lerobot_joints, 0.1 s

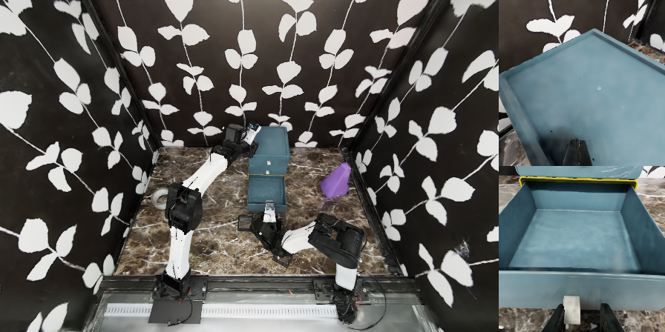R joints 61 110 41 25 55 35, 304 -43 41, 91 -4 -40, -3 -100 3, 30. L joints -22 122 111 -16 16 10, 554 18 235, 66 -59 -46, -67 -74 0, 0. Camera -113 52 907, 62 -1 -78, 0 -100 1
{"right_j1.pos": 60.8, "right_j2.pos": 109.6, "right_j3.pos": 40.9, "right_j4.pos": 25.3, "right_j5.pos": 54.6, "right_j6.pos": 35.5, "right_grip.pos": 31, "left_j1.pos": -22.1, "left_j2.pos": 122.5, "left_j3.pos": 111.0, "left_j4.pos": -16.5, "left_j5.pos": 15.8, "left_j6.pos": 10.0, "left_grip.pos": 0}

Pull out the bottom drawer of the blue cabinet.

{"right_j1.pos": 61.6, "right_j2.pos": 108.4, "right_j3.pos": 41.1, "right_j4.pos": 23.4, "right_j5.pos": 55.5, "right_j6.pos": 36.9, "right_grip.pos": 32, "left_j1.pos": -21.9, "left_j2.pos": 123.2, "left_j3.pos": 110.4, "left_j4.pos": -20.6, "left_j5.pos": 15.5, "left_j6.pos": 9.7, "left_grip.pos": 0}
